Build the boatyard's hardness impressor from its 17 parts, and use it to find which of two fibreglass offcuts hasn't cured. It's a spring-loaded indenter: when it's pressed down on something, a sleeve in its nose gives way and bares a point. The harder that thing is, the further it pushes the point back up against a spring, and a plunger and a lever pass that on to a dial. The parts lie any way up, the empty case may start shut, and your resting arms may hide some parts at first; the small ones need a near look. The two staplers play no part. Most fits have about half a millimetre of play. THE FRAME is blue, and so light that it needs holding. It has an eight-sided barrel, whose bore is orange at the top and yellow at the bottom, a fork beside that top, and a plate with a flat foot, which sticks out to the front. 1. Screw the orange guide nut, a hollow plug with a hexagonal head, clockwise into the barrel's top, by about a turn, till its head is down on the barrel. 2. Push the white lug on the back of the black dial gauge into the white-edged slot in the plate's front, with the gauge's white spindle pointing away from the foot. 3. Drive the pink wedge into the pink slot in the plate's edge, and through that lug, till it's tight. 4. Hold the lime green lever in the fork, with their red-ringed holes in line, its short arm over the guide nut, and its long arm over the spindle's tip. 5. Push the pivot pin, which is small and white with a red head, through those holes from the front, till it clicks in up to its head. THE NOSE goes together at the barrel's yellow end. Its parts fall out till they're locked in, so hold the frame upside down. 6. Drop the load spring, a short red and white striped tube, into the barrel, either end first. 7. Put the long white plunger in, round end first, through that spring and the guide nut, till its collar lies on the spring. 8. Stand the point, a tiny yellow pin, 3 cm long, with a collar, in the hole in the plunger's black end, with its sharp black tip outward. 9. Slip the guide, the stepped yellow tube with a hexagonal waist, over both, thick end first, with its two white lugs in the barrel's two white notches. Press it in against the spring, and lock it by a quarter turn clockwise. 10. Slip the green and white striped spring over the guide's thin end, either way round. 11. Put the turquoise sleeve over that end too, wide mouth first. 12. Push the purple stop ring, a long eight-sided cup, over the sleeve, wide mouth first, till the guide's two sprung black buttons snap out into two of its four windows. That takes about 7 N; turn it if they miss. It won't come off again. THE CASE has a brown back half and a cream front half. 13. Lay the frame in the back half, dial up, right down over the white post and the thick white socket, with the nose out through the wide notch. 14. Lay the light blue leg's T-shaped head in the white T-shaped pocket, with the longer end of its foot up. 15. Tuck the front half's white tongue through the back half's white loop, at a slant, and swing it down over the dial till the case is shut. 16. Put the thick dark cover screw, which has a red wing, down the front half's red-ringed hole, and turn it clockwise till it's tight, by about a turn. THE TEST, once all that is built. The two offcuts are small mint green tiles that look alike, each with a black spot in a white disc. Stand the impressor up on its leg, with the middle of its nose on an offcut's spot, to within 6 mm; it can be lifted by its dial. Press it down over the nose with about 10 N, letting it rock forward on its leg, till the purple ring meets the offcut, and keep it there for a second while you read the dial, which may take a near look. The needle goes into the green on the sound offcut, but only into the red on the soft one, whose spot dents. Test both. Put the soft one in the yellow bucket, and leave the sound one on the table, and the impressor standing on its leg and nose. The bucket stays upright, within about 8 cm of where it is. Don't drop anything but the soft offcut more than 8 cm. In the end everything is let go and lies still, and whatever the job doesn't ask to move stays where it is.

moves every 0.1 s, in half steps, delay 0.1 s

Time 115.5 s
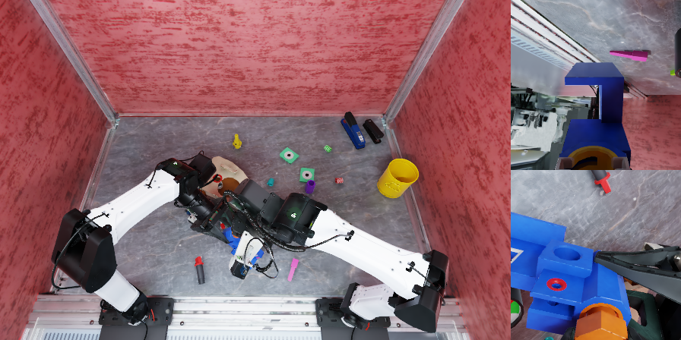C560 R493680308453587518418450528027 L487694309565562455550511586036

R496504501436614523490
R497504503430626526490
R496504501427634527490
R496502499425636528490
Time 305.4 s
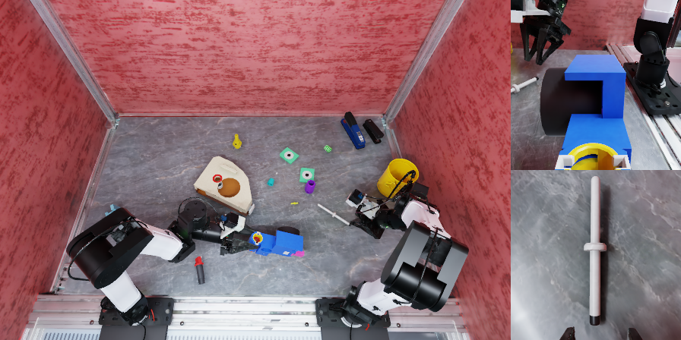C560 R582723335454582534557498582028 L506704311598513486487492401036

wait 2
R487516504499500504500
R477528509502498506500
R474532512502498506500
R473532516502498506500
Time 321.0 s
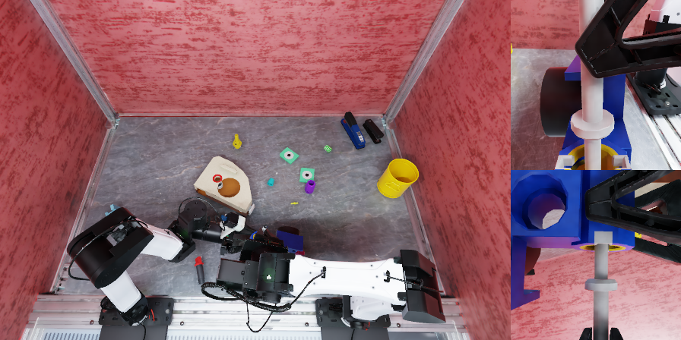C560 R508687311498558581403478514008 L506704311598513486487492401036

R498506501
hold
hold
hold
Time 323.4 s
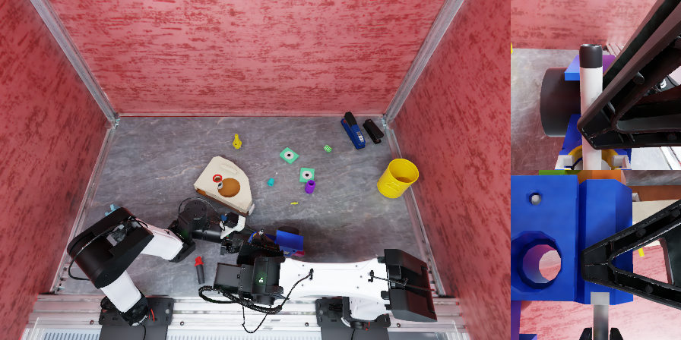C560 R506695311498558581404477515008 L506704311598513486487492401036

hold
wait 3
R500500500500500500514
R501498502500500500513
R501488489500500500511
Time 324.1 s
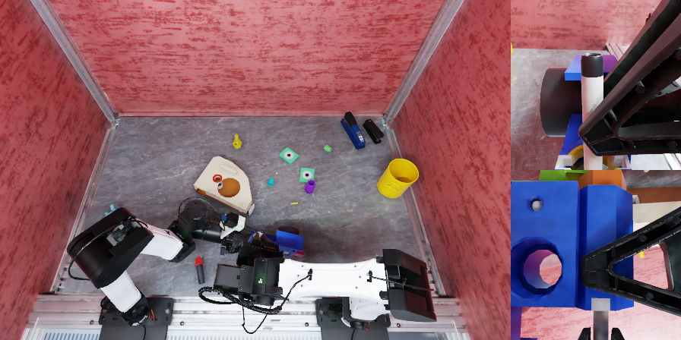C560 R506695311498558581404477515015 L506704311598513486487492401036

R502478477
R506458457497504503500
R507438444493508506500
R511448459493510506500
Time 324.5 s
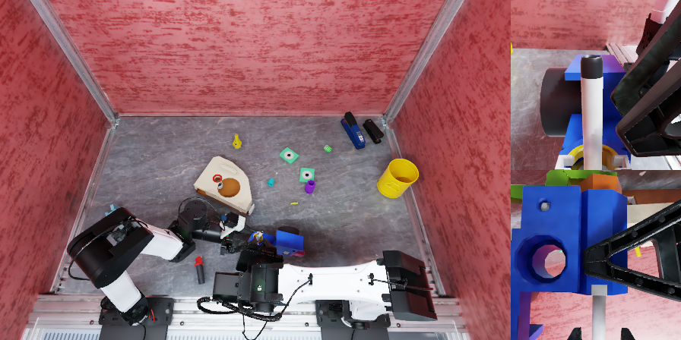C560 R505692306497558581404476514020 L506704311598513486487492401036

R523466485486518510500
R533484507477528515500
R529484513472532525500
R522476510468534534500
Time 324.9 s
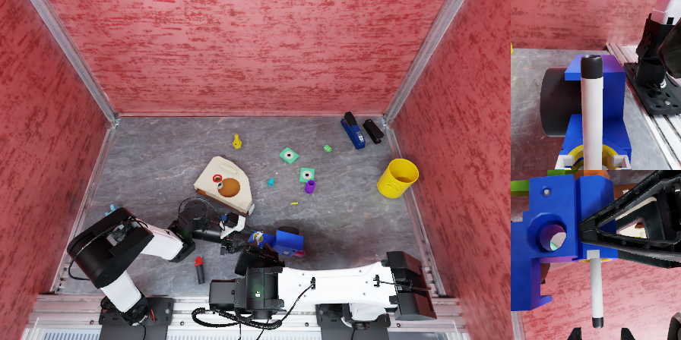C560 R507687304499562579407470522020 L506704311598513486487492401036

R518472505467532538500
R517468501466532541500
R516466499466532541500
R516466498464530541500
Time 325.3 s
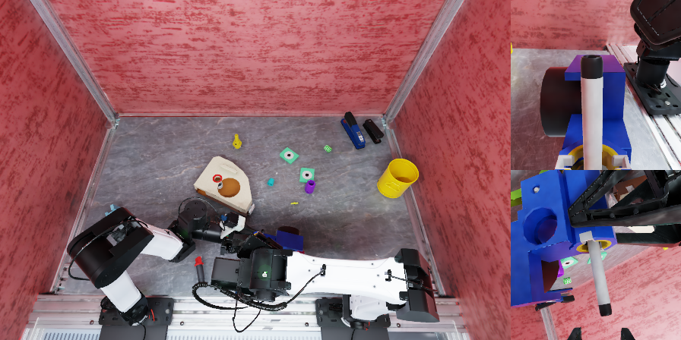C560 R509684306501571571418460541020 L506704311598513486487492401036

R515466496465530543500
R515462494466530543500
R512458492467530545500
R510456493467530545500
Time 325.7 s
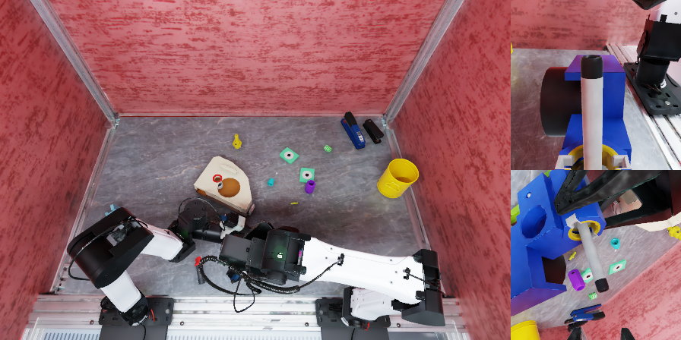C560 R511680308497579561434453559020 L506704311598513486487492401036

R512462499465530545500
R513464502465532543500
R518482518463532538500
R520496532460532534500
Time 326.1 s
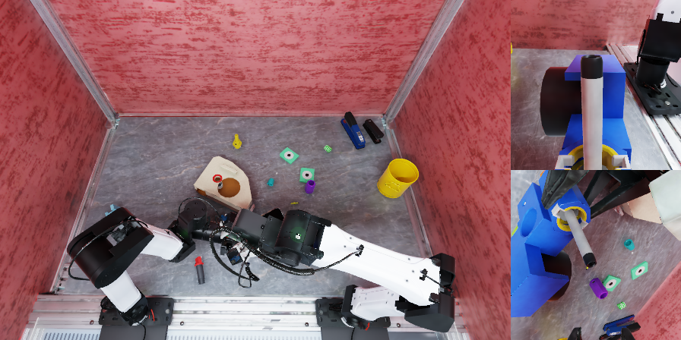C560 R514676311493586550455452575020 L506704311598513486487492401036

R525514543460528528500
R520522548463522525500
R508526543469514521500
R505534546470508519500
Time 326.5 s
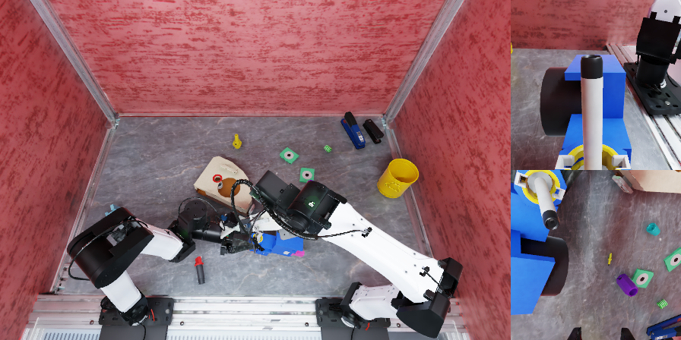C560 R522679320495593537477463590020 L506704311598513486487492401036

R506538550474506518500
R512540555474506518500
R500528537482502516500
R498532536483498513500
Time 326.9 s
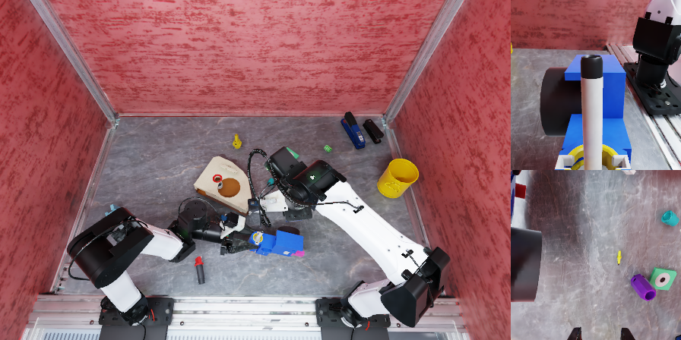C560 R527686330495596526487474596020 L506704311598513486487492401036

R501536541484498511500
R507546552484498509500
R504534543488498510500
R501534541490496509500
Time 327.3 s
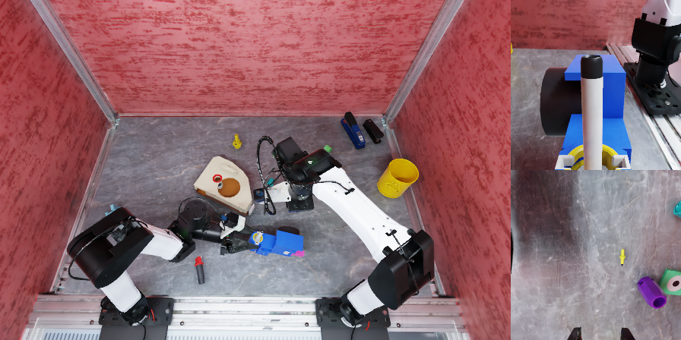C560 R531694336497598518490482598020 L506704311598513486487492401036

R502536543490494507500
R509548554487496506500
R504534543491496507500
R503532541492496509500 L500500500492498500490
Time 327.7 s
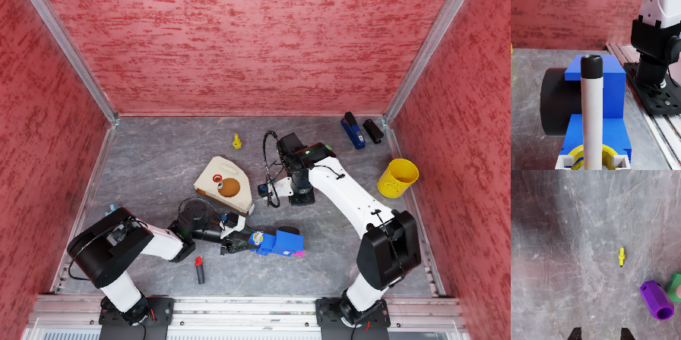C560 R534702343500599511490489599020 L506704311598513486487492401036

R506532542492494509500 L498500501482498501490
R514542548490496507500 L499500502477496500490
R509538539491496507500 L498500501479498500490
R502532529494496508500 L498498501481498499490
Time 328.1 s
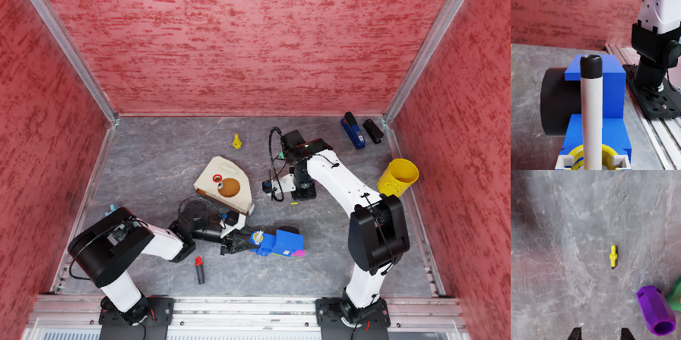C560 R538710349503600505490495599020 L506705311598513486488485402036

R496522522499496511500 L498496501484498501490
R496524522499496511500 L498496501485498500490
R499526517496498509500 L496496501487498499490
R499528511494498508500 L498496501489500499490
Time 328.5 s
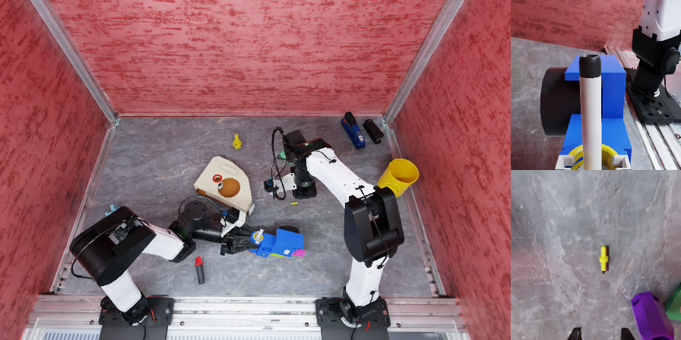C560 R539715352503600505489495599020 L506705311598512486489477403036

R499524504494498508500 L498496499491500498490
R499522502494498508500 L498498499493500498490
R501520502495498510500 L496498501493500498490
R501520502494500508500 L496498501494500500490
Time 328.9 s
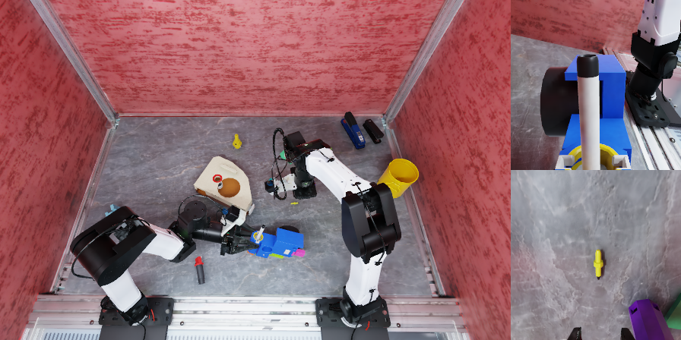C560 R539718353503600504488496599020 L506704311598512486489472404036

R501520502494500508500 L496498501494500500490
R496514501494500508500
R496510499495498510500
R495506497495498510500
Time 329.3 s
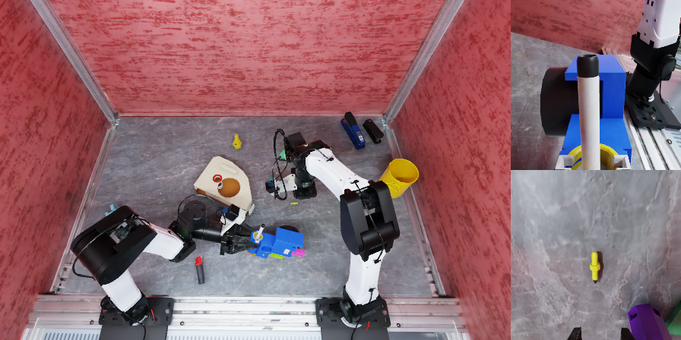C560 R540720354504600504488497599020 L506704311598511485490470405036

R495504495495498510500
R495504495494500508500
R495504495494500508500
R496504495494500508500
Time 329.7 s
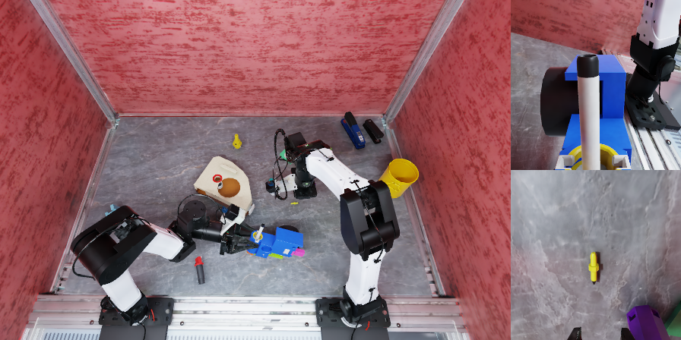C560 R540721354503600504488497599020 L506704311598511485489469405036

R496502495495500505500
R497500497
R497500497
hold
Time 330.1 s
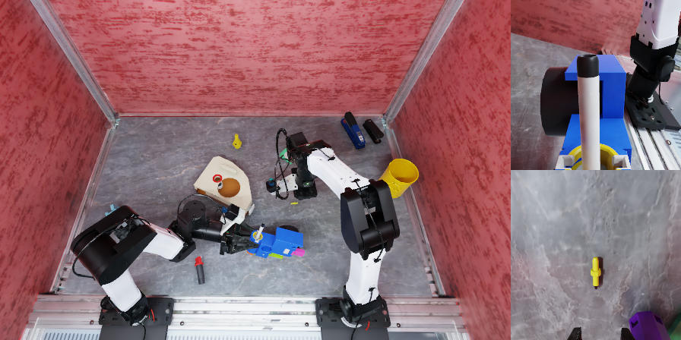C560 R540721354500600502488498599020 L506704311598511485489469405036

hold
hold
hold
hold
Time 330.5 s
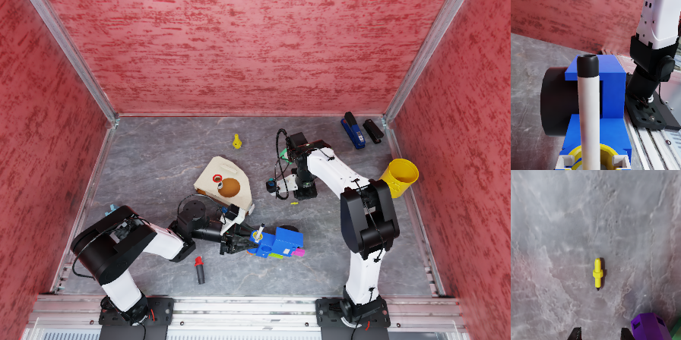C560 R540721354499600501488499599020 L506704311598511485489469405036

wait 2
R498518501
R498534499
R498542499
R498544501502500499500
R497536505
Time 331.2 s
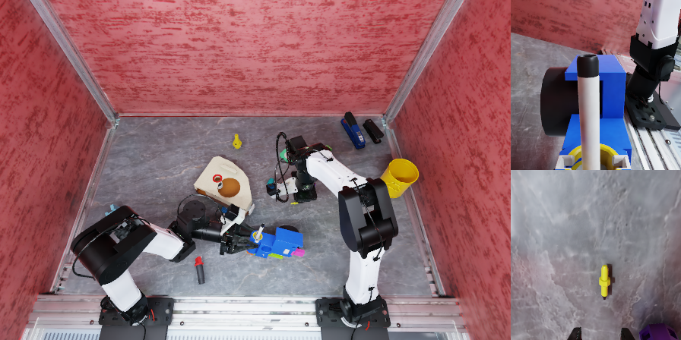C560 R540725353500600499488501599020 L506704311598511485489469405036

R496530507
R495526505
R495522505
R497522505
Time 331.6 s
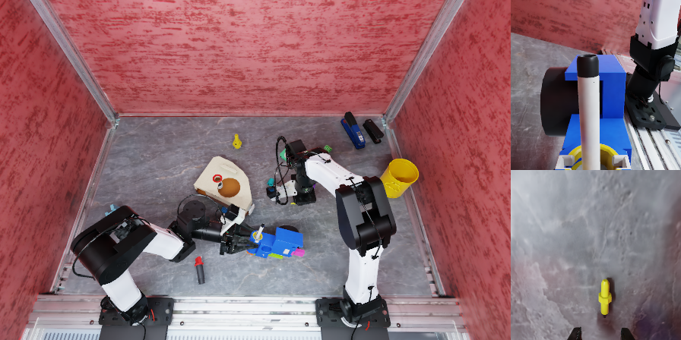C560 R540730353500600500488500599020 L506704311598511485489469405036

R497522503
R497524503
R496520501
R497514503
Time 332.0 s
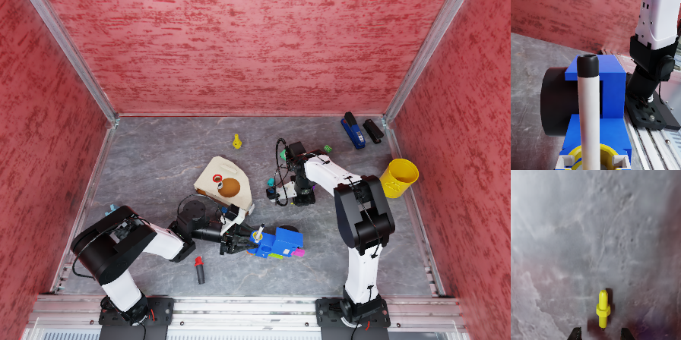C560 R540732353500600500488500599020 L506704311598511485489469405036

R496508501
R496506501
R498508499
R498506499
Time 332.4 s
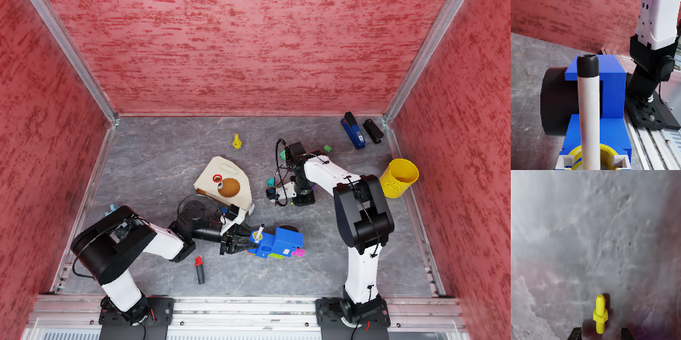C560 R540733353500600501488499599020 L506704311598511485489469405036

R498506499
hold
hold
hold
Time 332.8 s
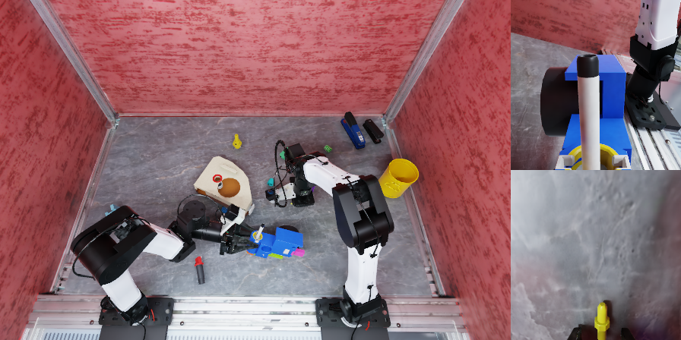C560 R539734353499600501488499599020 L506704311598511485489469405036

hold
hold
R502498499500500500480
R502498499500500500480
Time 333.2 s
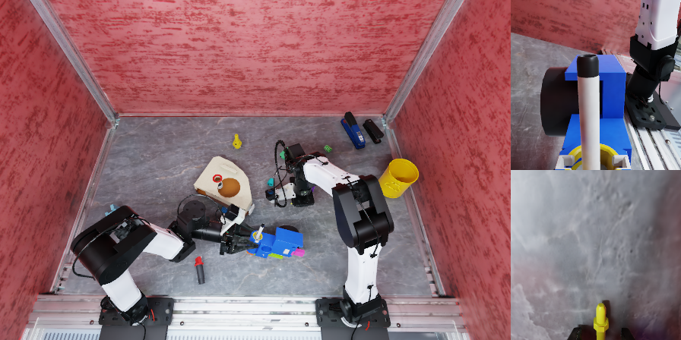C560 R539734353500600501488499599014 L506704311598511485489469405036

R502498499500500500494
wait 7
R502484499
R501470498
R517434493
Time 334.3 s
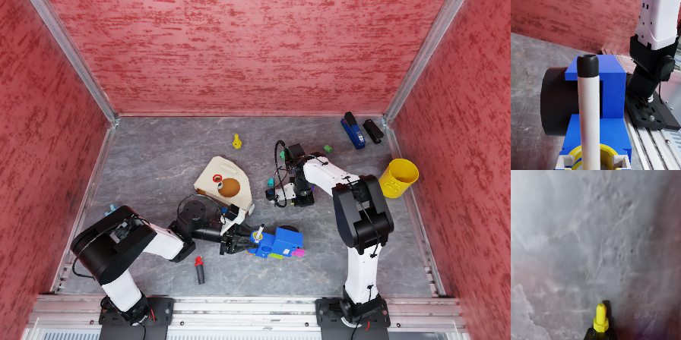C560 R539734353500600501488499599004 L506704311598511485489469405036

R529400492
R537366490506498498498
R541352482510496497498
R518356460512490492498
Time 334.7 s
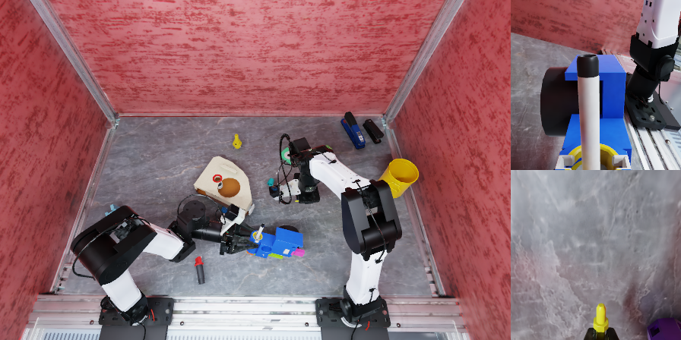C560 R543722352500600501488499599004 L506704311598511485489469405036

R490366443513484488498
R467374435516480485498
R447380432522478483498
R449384429527482486498
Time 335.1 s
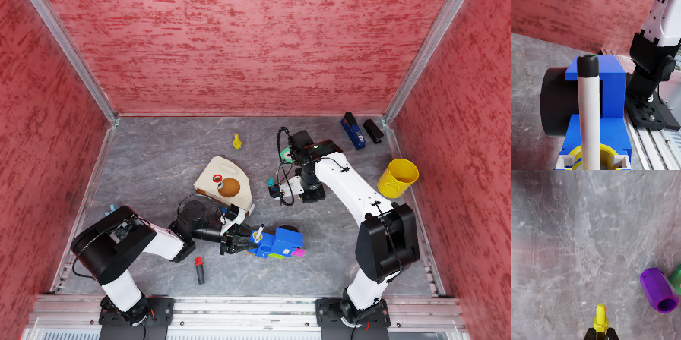C560 R540703344505599510479492597004 L506704311598511485489469405036

R457386429530484487498
R467386428535486490498
R473386427539486491498
R482400437541484490498
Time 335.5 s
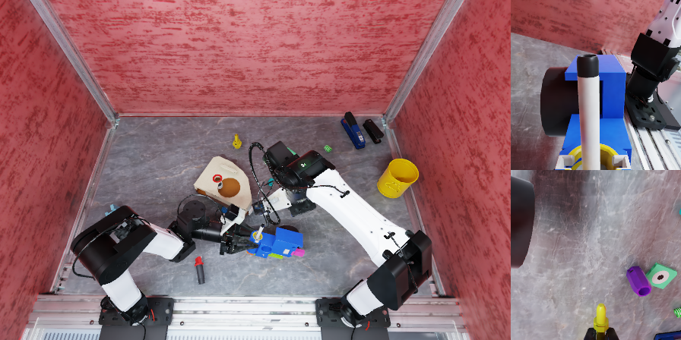C560 R530687331508597524464480591004 L506704311598511485489469405036

R488412449541482490498
R494440479539480485498
R495458497538480481498
R492474515540478478498
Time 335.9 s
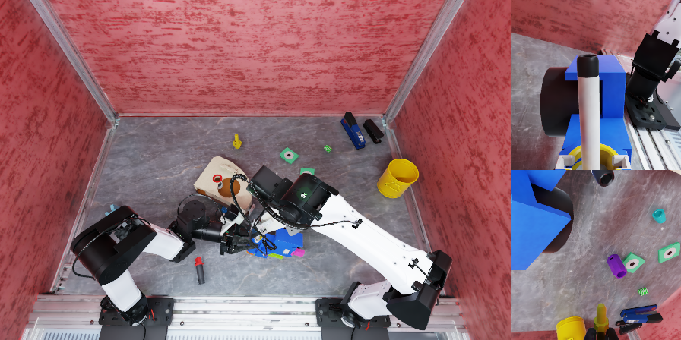C560 R526677322509590542450468580004 L506704311598511485489469405036

R489484520538476474498
R486486523538472474498
R478482525541472476498
R476480524541470476498
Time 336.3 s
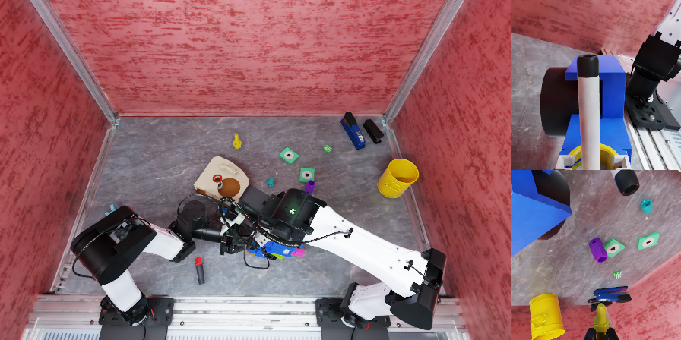C560 R525678322516582555434467568004 L506704311598511485489469405036

R473478520541470476498
R470474519541472476498
R470472517543472477498
R470472513543474477498
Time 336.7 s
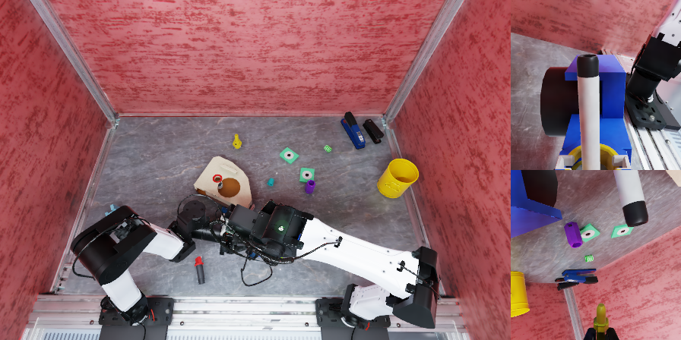C560 R521679322516570570420468551004 L506704311598511485489469405036

R469474509543474475498
R468468505545474475498
R467466501545476477498
R470466496547478476498
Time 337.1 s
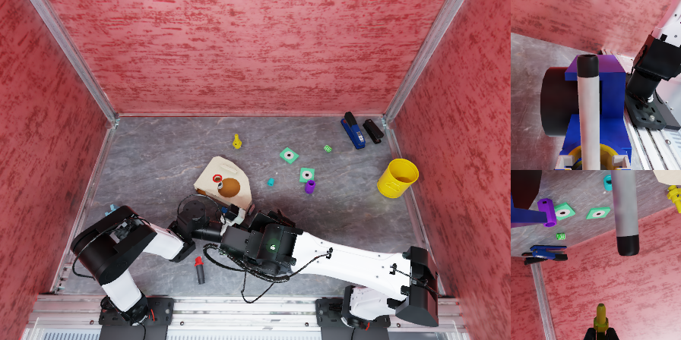C560 R517678322513555582409473533004 L506704311598511485489469405036

R469464492547478476498
R476478495539486483498
R480488497528492490498
R485496500520498496498
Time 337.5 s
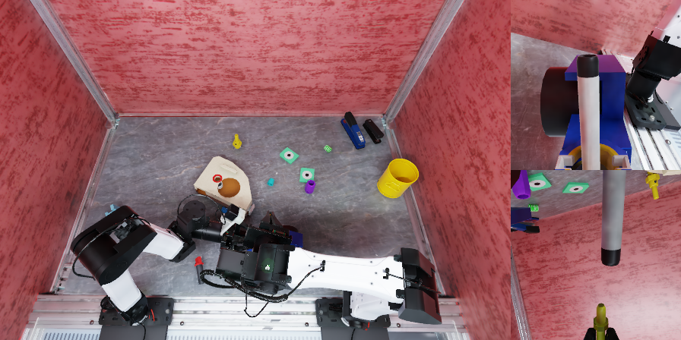C560 R513677319508540591404480518004 L506704311598511485489469405036

R488496501515500500498
R488498501513500501498
R489500499511500503498
R489504497509500502498
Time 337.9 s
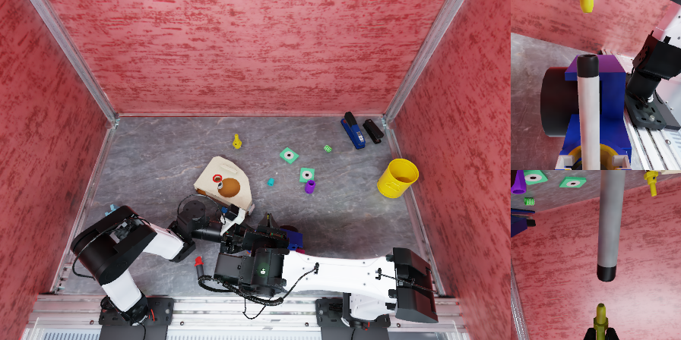C560 R512679319508536593403481516004 L506704311598511485489469405036

R489506497509500502498
R489500499509500504498
R494496502509502504498
R494490502509502504498
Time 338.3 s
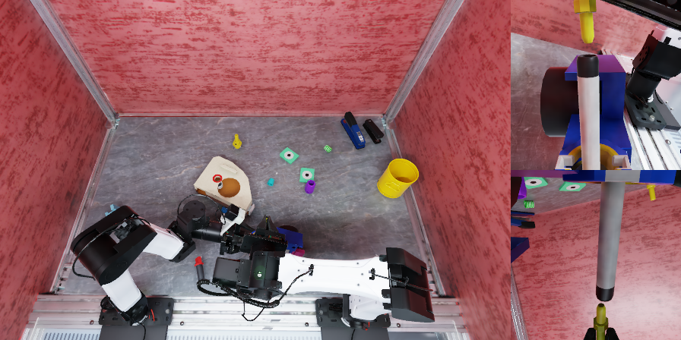C560 R511681318508536593403482516004 L506704311598511485489469405036

R494488502509500504498
R494488502509500502498
R494486502509500502498
R497488503506500500498
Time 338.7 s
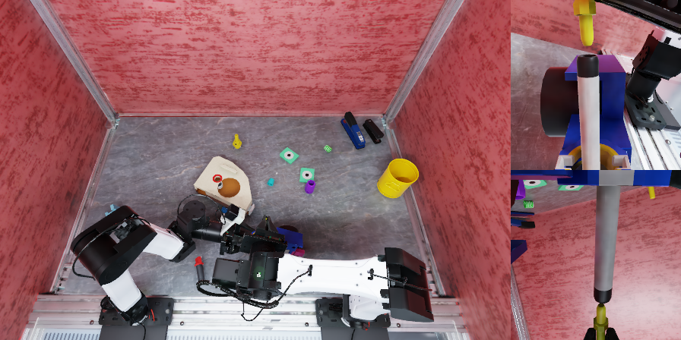C560 R511681318508535593403481516004 L506704311598511485489469405036

R497492503
R496494501
R496496501
R496498501
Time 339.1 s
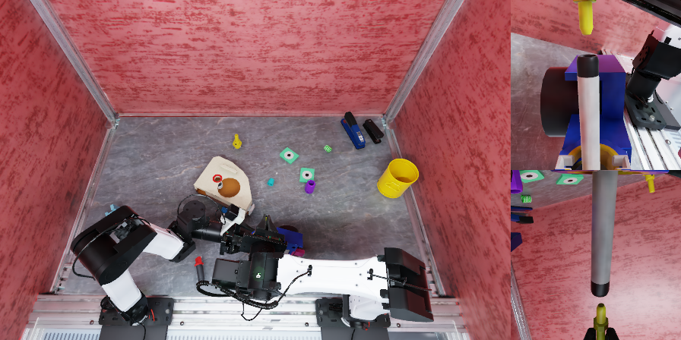C560 R511680318509533594403481516004 L506704311598511485489469405036

R498498501
R498496501
R498496501
hold
hold
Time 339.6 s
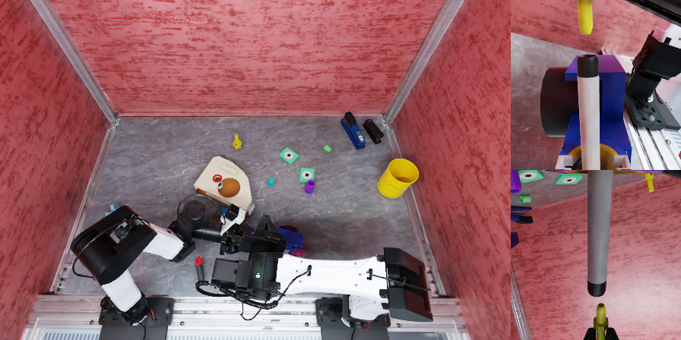C560 R510680318508533594403480516004 L506704311598511485489469405036

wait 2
R498506499502500499498
R495510495503500497498
R495510495
R497508497
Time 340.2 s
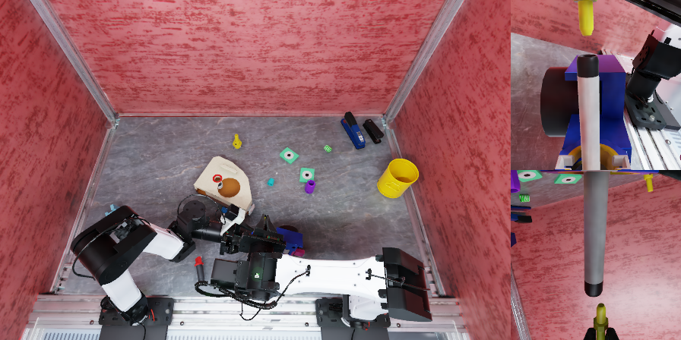C560 R509681318508532594403481515004 L506704311598511485489469405036

hold
hold
hold
R502502499
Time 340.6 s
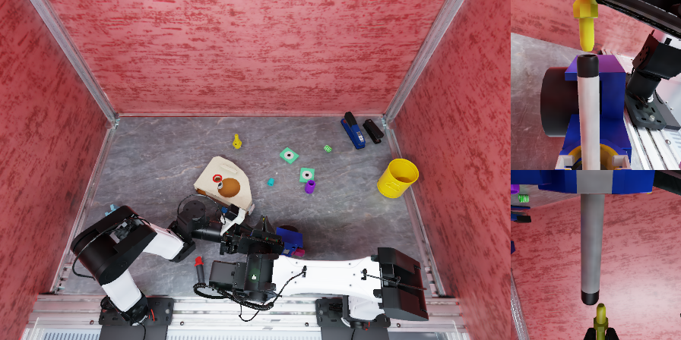C560 R509681318508532594403481515004 L506704311598511485489469405036

R499506498498500499498
R499508498
R499510498
R499512498
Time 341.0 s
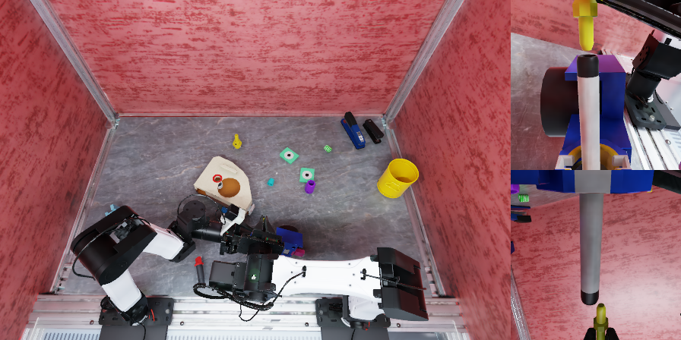C560 R509681318509531595403481515004 L506704311598511485489469405036

R499514496495500497498
R499514496495500497498
R499512496495500497498
R499508498
R499508498
R499508498
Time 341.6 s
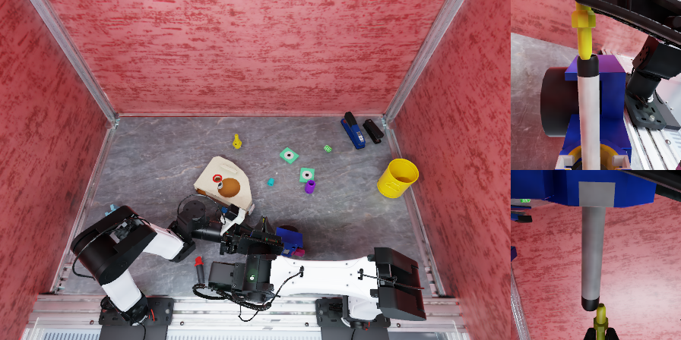C560 R509682318509532594403482515004 L506704311598511485489469405036

R499506498
R499506498
hold
hold
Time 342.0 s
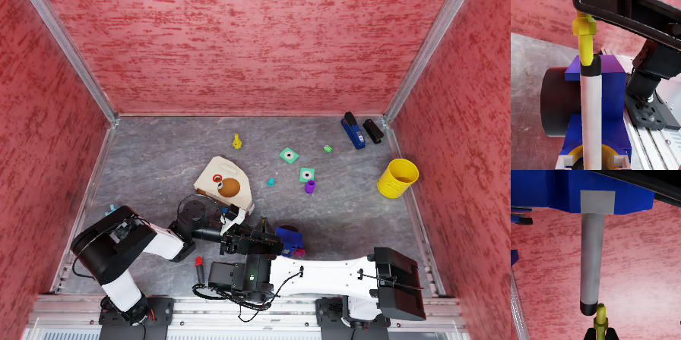C560 R509683318509533594403482516004 L506704311598511485489469405036

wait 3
R499504498
R499506498
R501508498
R501506498
R502504499
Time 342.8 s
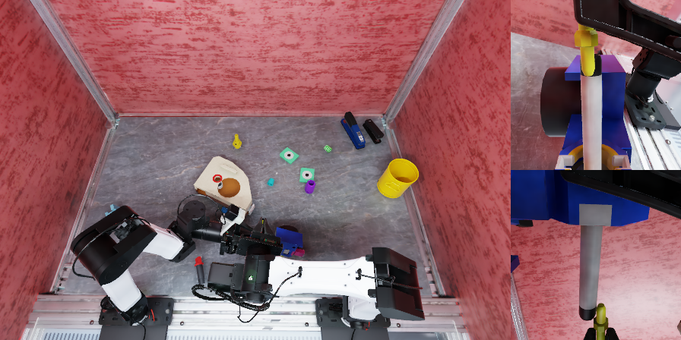C560 R508683317509534594403482515004 L506704311598511485489469405036

R502502499
R502502501
hold
hold
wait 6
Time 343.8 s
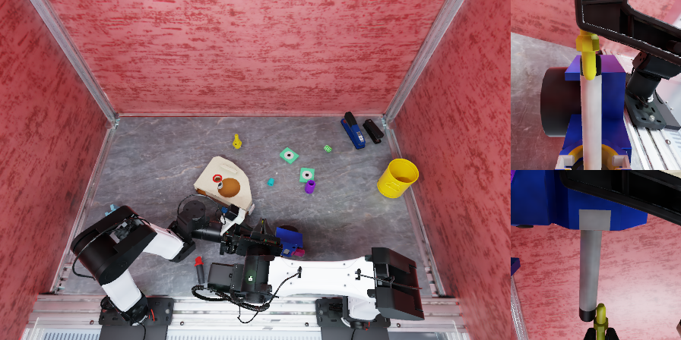C560 R508684317509534594403482516004 L506704311598511485489469405036

hold
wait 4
R505496503
R507492504
R508488506
